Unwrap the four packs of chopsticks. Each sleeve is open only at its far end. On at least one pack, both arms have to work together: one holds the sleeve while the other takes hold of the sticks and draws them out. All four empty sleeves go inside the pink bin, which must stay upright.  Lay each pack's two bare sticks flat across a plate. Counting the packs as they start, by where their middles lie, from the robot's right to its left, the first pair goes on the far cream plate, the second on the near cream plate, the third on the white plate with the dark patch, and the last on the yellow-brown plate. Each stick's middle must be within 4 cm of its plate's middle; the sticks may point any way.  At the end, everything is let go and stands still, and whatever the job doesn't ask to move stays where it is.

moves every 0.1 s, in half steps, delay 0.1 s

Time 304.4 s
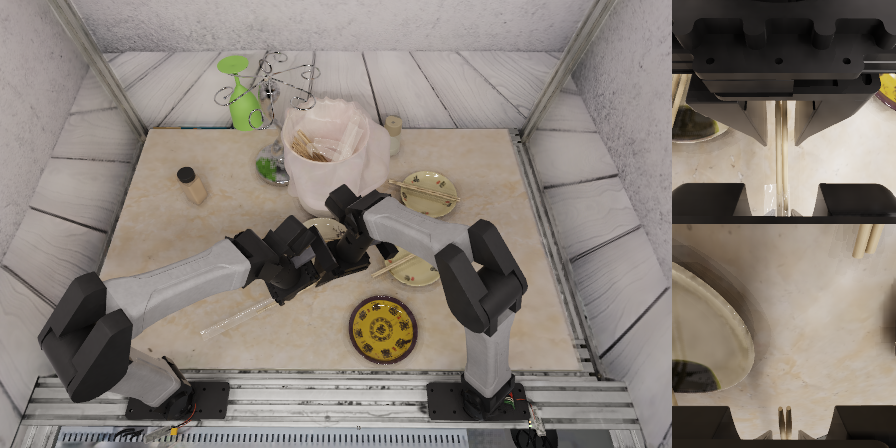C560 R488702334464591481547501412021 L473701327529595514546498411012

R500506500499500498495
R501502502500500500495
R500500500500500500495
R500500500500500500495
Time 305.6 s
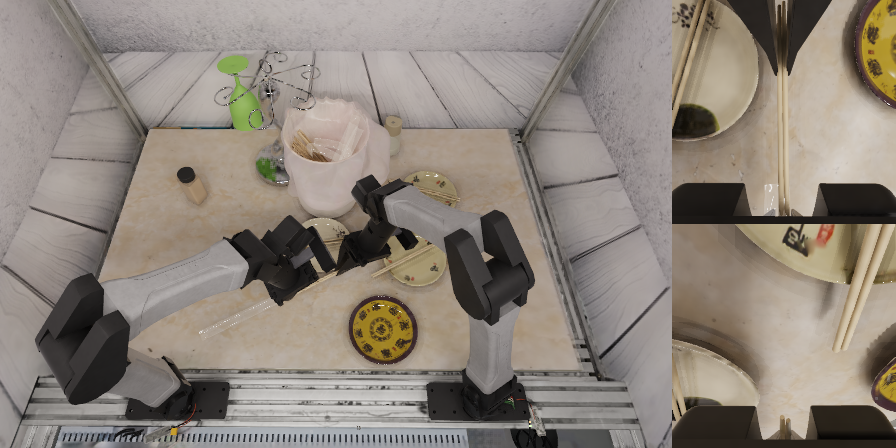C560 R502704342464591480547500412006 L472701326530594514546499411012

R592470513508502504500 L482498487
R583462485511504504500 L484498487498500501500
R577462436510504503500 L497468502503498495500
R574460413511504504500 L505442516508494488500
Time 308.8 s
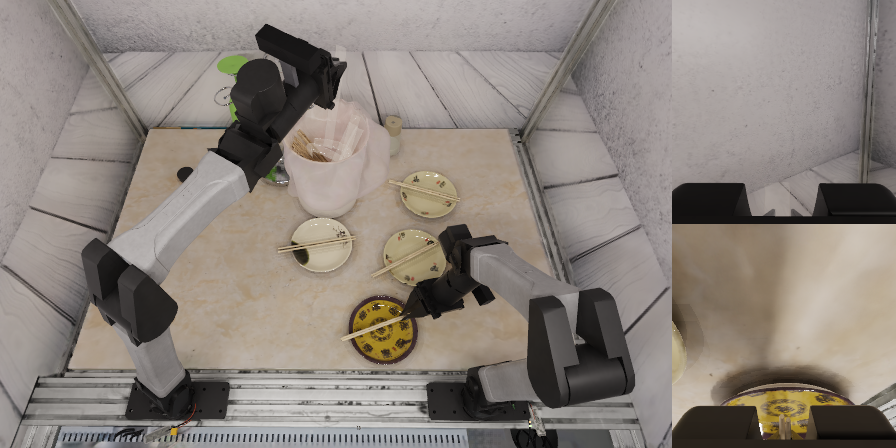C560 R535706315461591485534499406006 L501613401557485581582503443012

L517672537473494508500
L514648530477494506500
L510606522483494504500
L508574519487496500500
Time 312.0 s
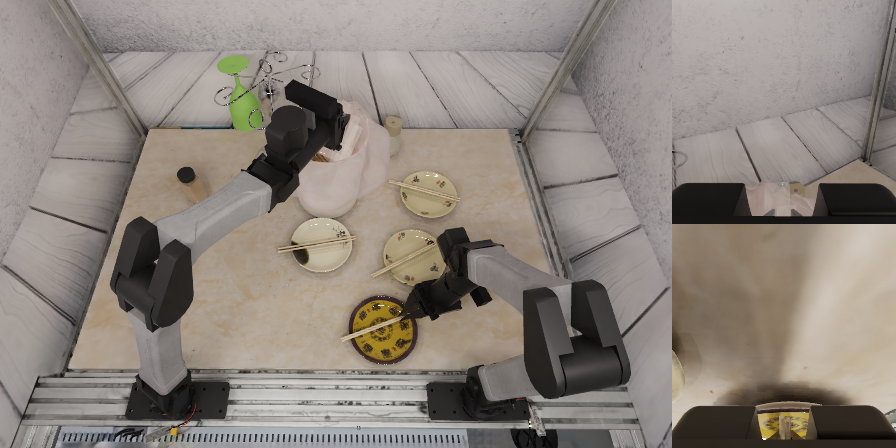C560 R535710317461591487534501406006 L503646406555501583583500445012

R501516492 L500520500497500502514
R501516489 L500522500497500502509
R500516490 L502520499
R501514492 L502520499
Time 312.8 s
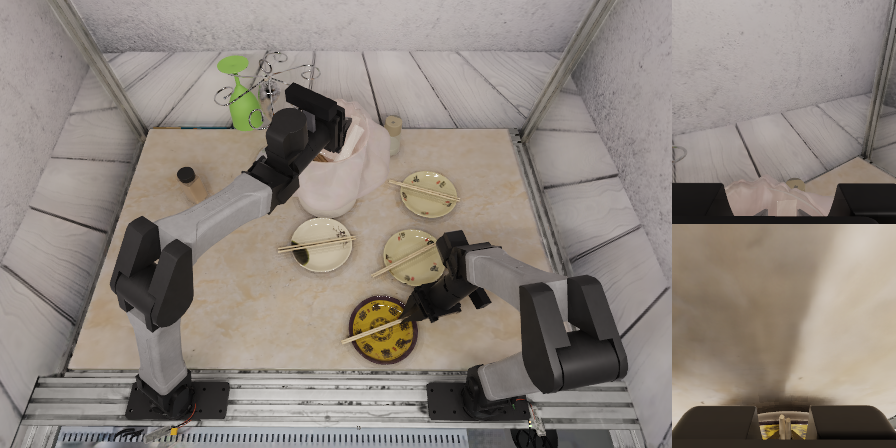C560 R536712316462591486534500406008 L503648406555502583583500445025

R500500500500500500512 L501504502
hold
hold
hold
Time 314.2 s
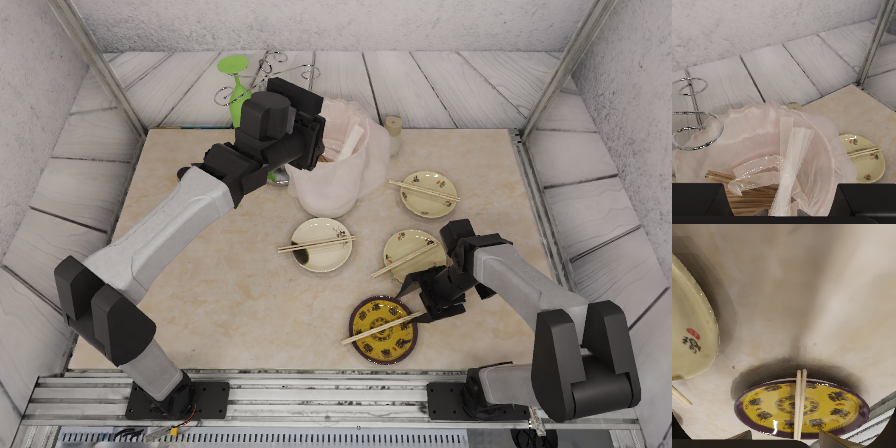C560 R536703318465593492533505406062 L488645382549546574584499445031

R521456468499504470506 L369492423461480521537
R518456475502502473500 L360488453471474515515
R512460486505500481500 L376480473483474508500
R506466495506500488500 L403468481493478503500
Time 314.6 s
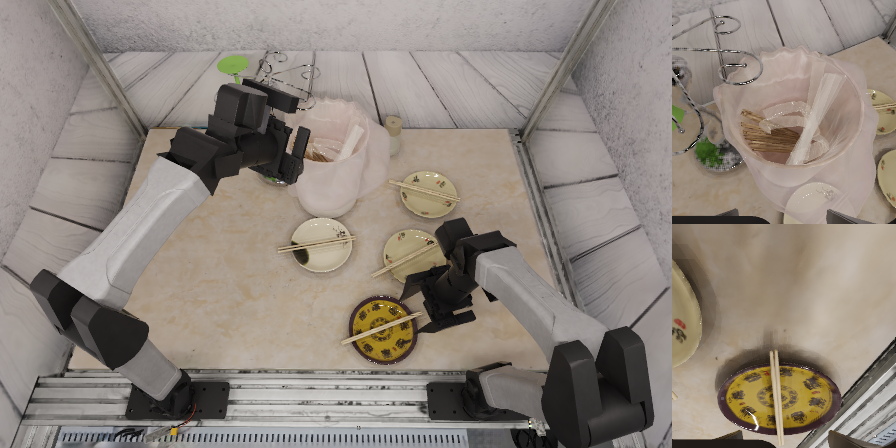C560 R538698314477597491533499406072 L471648375536565567588499453074

R503474498505500493500 L443458477500488500500
R502478499 L469450474503494498500
R500478500 L483446473506498495500
R498478501 L486446476506498495500
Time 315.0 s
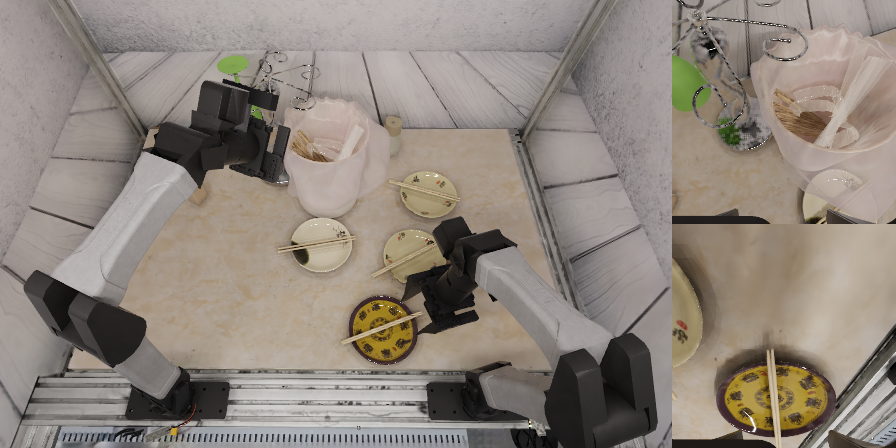C560 R539697313481598492533498406072 L463650376529569566591500460074

R497478502 L487446477507498497500
R497482502 L487448477507498497500
R498490501 L489452480509498495500
L492468486505498496500
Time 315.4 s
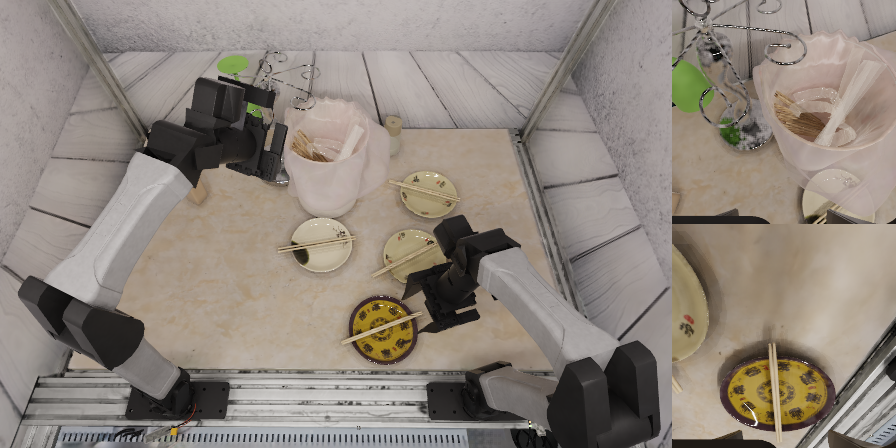C560 R539694313481598493533500406072 L462646374530567567591500460074

L495490494
L498510501
L500520503
L501518504
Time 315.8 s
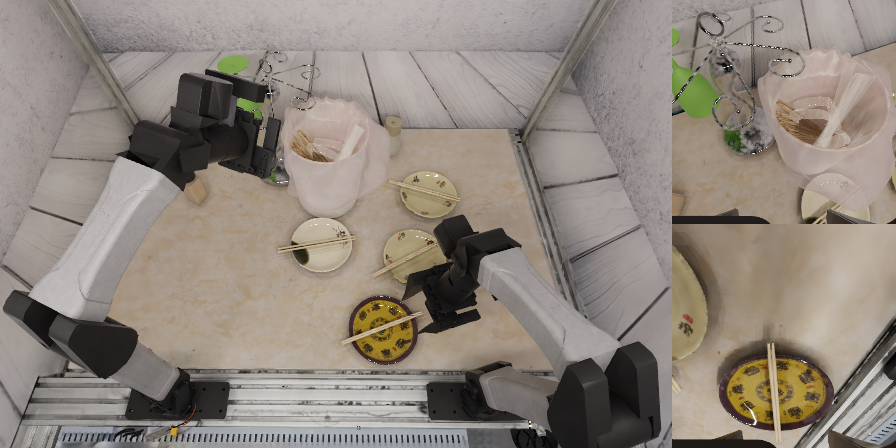C560 R539694313481598493533500406072 L461641372531565570592499460074

L501518504
L502516506
L504516505
L504516505
L502514503
L502510503
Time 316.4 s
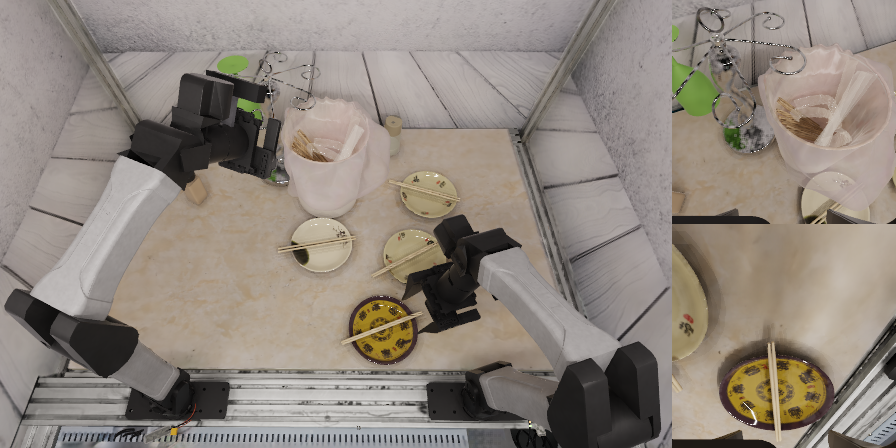C560 R539694313481598493533500406072 L461642372530566569592499461074

L501508502
L500506500
hold
hold
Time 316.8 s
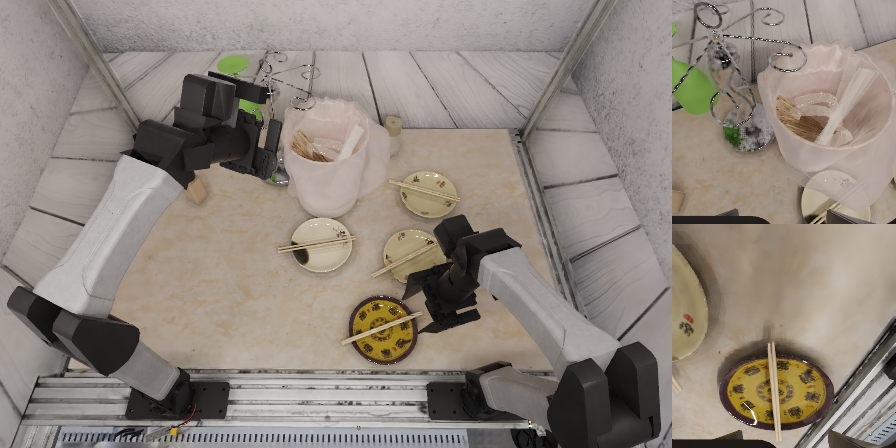C560 R539694313481598493533500406072 L461643373530566568592499461074

hold
L501496502
L501496502
L501496502
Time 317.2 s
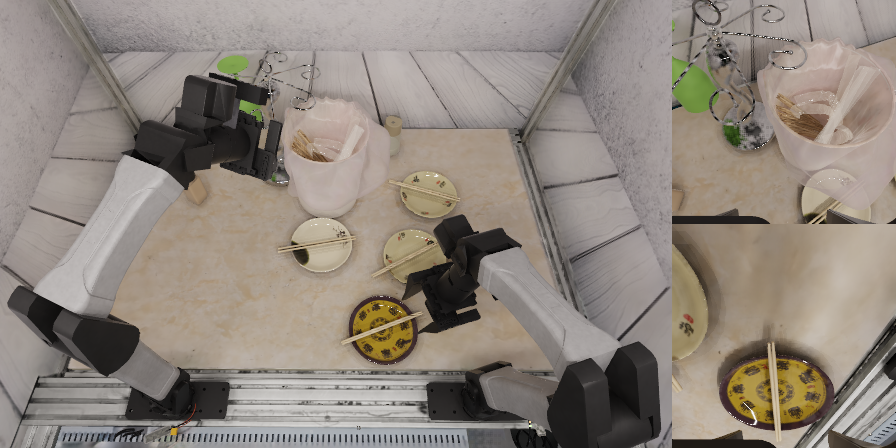C560 R539694313481598493533500406072 L461643372530567568592499461074

hold
L501496502
hold
L501496502
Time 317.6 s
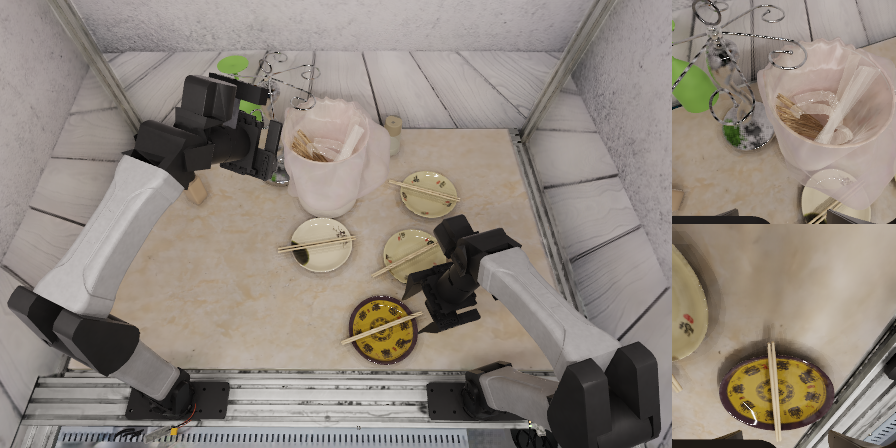C560 R539694313481598493533500406072 L461643372530567568592499461074

hold
hold
hold
hold
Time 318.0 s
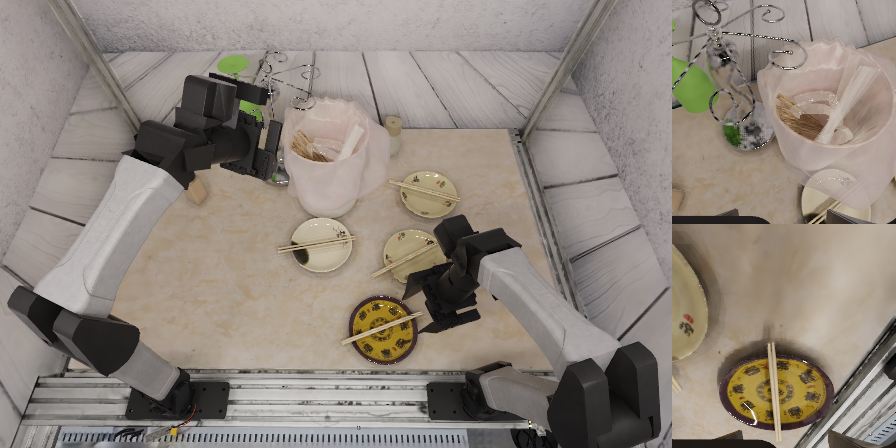C560 R539694313481598493533500406072 L461643372530567568592499461074

done
